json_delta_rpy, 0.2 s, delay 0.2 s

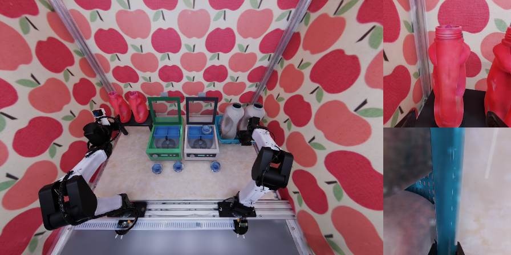R 396 -403 103, 36 1 -93, -93 -1 -36, 15. L 438 427 305, 98 18 -2, 18 -98 0, 68. Camera -52 -55 797, 64 0 -77, 0 -100 0

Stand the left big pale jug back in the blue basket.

{"right": {"position": {"x": 1.5, "y": 0.2, "z": 0.7}, "rotation": {"roll": -0.1, "pitch": -0.4, "yaw": -0.1}, "grip": 0.38}}
